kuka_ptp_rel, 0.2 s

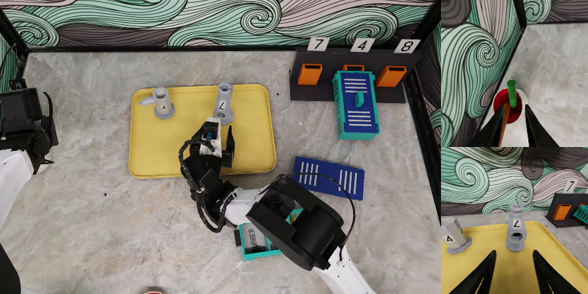R joints 50 136 71 50 58 12, 446 6 73, 98 -16 -13, -16 -99 3, 59. L joints 10 94 62 -18 -24 1, 409 437 141, 52 49 -70, 39 -86 -32, 36. Camera 3 2 901, 43 -1 -90, 0 -100 0

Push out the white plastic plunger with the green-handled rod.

R: PTP_REL {A1 -2.31, A2 0.99, A3 2.00, A4 1.28, A5 -2.30, A6 -1.27}
R: GRIP(59.8)
L: PTP_REL {A1 1.11, A2 2.75, A3 2.33, A4 -0.49, A5 0.90, A6 0.07}
